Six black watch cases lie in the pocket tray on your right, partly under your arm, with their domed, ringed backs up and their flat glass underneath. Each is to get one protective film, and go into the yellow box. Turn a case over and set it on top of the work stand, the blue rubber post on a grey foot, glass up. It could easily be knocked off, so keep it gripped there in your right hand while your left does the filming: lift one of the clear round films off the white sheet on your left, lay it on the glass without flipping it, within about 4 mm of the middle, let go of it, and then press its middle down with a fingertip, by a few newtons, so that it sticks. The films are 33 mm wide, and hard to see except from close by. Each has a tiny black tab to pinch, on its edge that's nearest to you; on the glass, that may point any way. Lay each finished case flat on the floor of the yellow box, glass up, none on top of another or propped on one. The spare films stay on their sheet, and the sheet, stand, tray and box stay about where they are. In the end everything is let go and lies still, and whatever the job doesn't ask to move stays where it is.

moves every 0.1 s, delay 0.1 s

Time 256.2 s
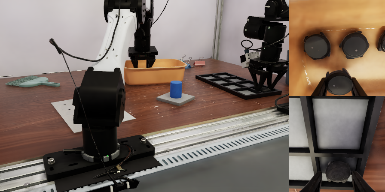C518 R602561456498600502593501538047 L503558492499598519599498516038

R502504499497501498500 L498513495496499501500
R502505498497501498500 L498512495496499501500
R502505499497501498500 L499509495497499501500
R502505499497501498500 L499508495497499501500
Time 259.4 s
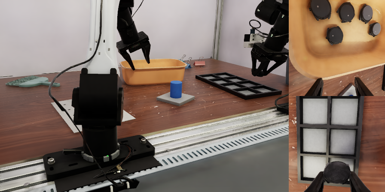C518 R598549460480593530591507541039 L502544474535589529588459522051

R457487501509481518500 L519447489518501467509
R455483503511480520500 L518447488518501467505
R454480504512480522500 L518447486518501468500
R453478505512480523500 L517448486518501468500
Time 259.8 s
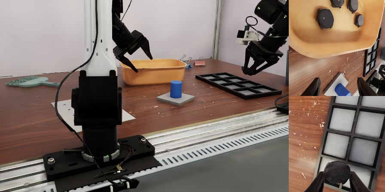C518 R588547458461587530581516557039 L505541465557575534572435523059

R452477505513479523500 L516447485519502468500
R451475504513479523500 L515447485519502468500
R450474504514479524500 L514447484519502468500
R450472504514479524500 L513446483519502468500
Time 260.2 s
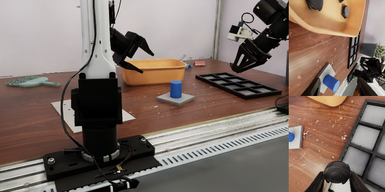C518 R577544457441577527565525572039 L507539457573555540550416523059

R451472504514478525500 L512445483519503469500
R451470503515478525500 L519446490521503469500
R451468503515478526500 L527446497522502470500
R450465501516478526500 L534448506522502474500
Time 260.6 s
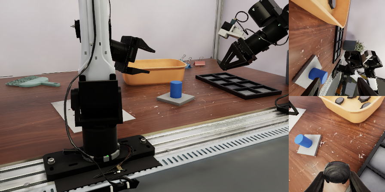C518 R565542457425563519546529584039 L510536450583530547522405522059

R451463502517478527500 L539449512522503477500
R452462500517478528500 L531454510520503482500
R453461500518478529500 L520456507518502488500
R454459499518477529500 L509456505518501493500
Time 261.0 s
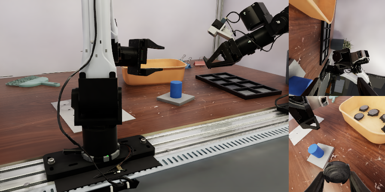C518 R553540456413549507524530592039 L519534452587512548504402517059

R454456498519477530500 L504459503517501496500
R456455497519478530500 L503467501514501498500
R457452497519479530500 L503473500512501499500
R467452500517484527500 L503476500510502500500
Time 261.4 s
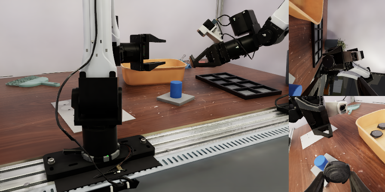C518 R541539455406532492500526597039 L520529453587505549500401510059

R472454500516485525500 L502479499509502500500
R476460498514487522500 L502482499508502500500
R477467497512487519500 L502485500506501500500
R481471497510489516500 L502490500504501500500
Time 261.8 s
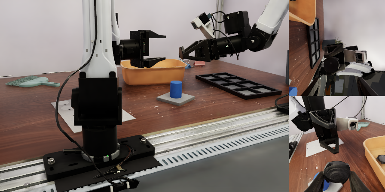C518 R533532455403517482484515598039 L520525453587502549499400505059

R487475498508492513500 L502495500
R489477499507493512500
R490481499507493511500
R489484499506493510500
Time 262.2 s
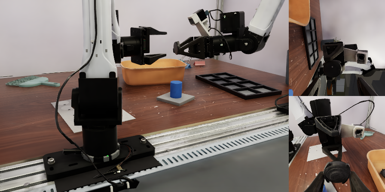C518 R529528454404509475476509597039 L520523453587500549499400502059

R489484499506494510500
R489484498506494510500
R492485499505495508500
R495487500505497507500
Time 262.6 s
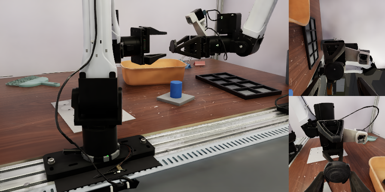C518 R526527454405505471471506596039 L520523453587500549499400502059

R497489500504498505500
R497491501503499505500
R497491501503499504500
R498492501503499504500
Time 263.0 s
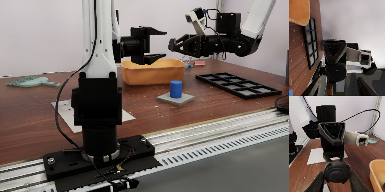C518 R526526454405504470470504595039 L520523453587500549499400502059

R498493501502499503500
R499496501
hold
hold
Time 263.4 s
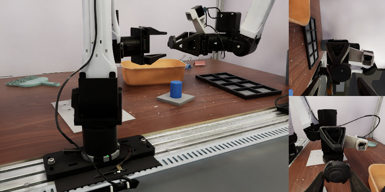C518 R525524454405501469469501595039 L520523453587500549499400502059

hold
hold
R500501501500500500506 L506499502
L511496503
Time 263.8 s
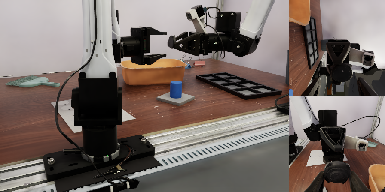C518 R525524454405501468468501595039 L521523453588500548499400502059

L514496504
L513497506
L510498507
L509498508
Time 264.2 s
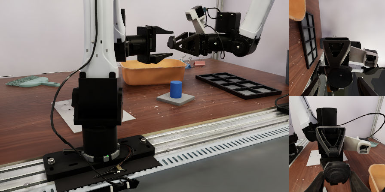C518 R525524454405501468468501595039 L526522453589501546499400502059

L505500506
L501501505
L498502504499497500495
L498502504499498500495
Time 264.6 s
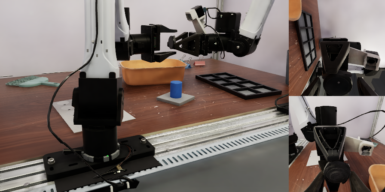C518 R525524454405501468468501595039 L528522454589500546500400502058

L498502503499498500492
L498502502500499500492
L498502502500499500492
L499502501500499500492
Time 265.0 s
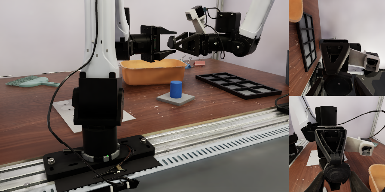C518 R525524454405501468468501595039 L528522455588500548500400502048

L499502501500500500492
L500502501500500500492
L500501500500500500492
L500501500500500500495
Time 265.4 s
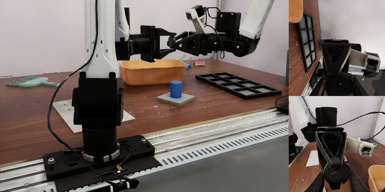C518 R525523454405501468468500595039 L528522455588500548499400502041

L500501500500500500495
R500501500500500499528 L500501500500500500506
R500501500500500499528
R500501500500500499518
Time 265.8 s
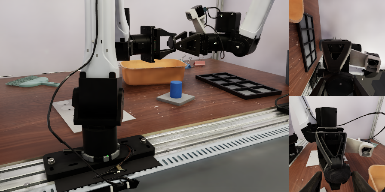C518 R525524454405501468468500595057 L528522455588501548499400502041

hold
hold
hold
R512498504
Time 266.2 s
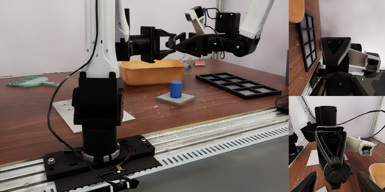C518 R525525454405502468468502595066 L528522455588501548499400503041

R524498507
R532510503502498499500 L492499497500500501500
R534522494502494497500 L483500494500500502500
R526524488503492497500 L481500492
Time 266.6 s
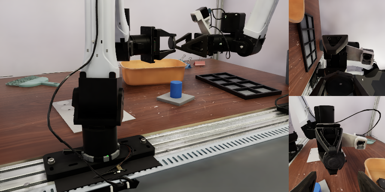C518 R531526457405503469469503595066 L527522455588501548500400503041

R521530483504490496500 L487502489498500507500
R517538481504489495500 L497505487495501511500
R516548478502488492500 L503508486493501514500
R513539483500491493500 L502510490493501511500
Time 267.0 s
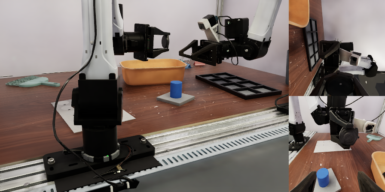C518 R537533453408508461461499592066 L523521454586506550505400503041

R514538483500491493500 L503515492491499515500
R515540482501491493500 L505518491488499520500
R513534485500493494500 L506517488488498524500
R510524489499495495500 L505516487488498526500
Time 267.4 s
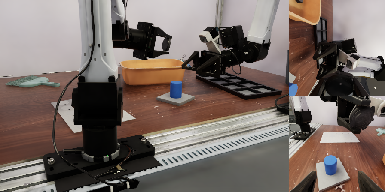C518 R539543449412514454454499589066 L524523453584522550520402510041

R507513492498497497500 L502523485485497527500
R505508494498498498500 L501527484483497528500
R504505496498498499500 L499525483483496529500
R503504496 L499522482484496529500
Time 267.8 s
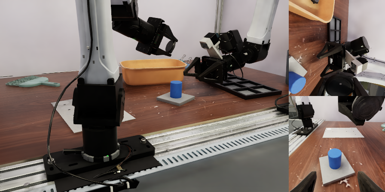C518 R541547448414517453452500588066 L526526451574546549542412520041

R503503496 L497519481485496529500
R502503497 L495518481486496529500
R502502498 L494519482486496529500
R501502499 L493521482485495529500
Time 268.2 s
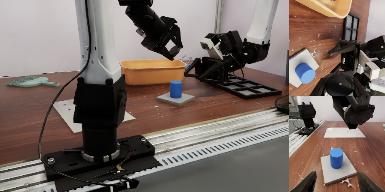C518 R541547447414516451451501587066 L529529448558568544562428530041

L493523482484495529500
L491524481483495530500
L490522481483494530500
L489520481483493530500
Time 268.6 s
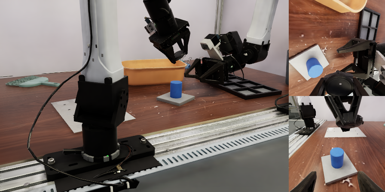C518 R541548447414516451451502587066 L531533446538585537578449537041

L488521480483493530500
L486521480484493529500
L484518481487493523500
L482515483490494518500
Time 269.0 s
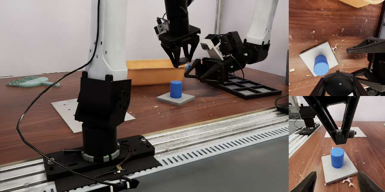C518 R542548447414516451451502587066 L533537444515595528586474544041

L483513485492495514500
L486512489493496513500
L489512490493497512500
L490513490493497511500
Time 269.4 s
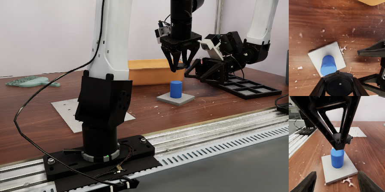C518 R542548447414516451451502587066 L531540443504597524587485547041

L490510490494497509500
L490506490494498508500
L491503490495498506500
L492502491496498506500
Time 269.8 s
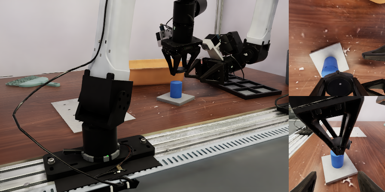C518 R542548447414516451451502587066 L531543443499597522587489548041

L491503490495498505500
L491503490495499505500
L492503491496499504500
L494503493497499503500
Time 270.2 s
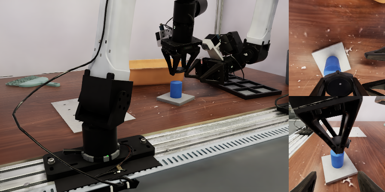C518 R542548447414516451451502587066 L530543442498598521587491549041

L497502496498500502500
L499501497
hold
hold
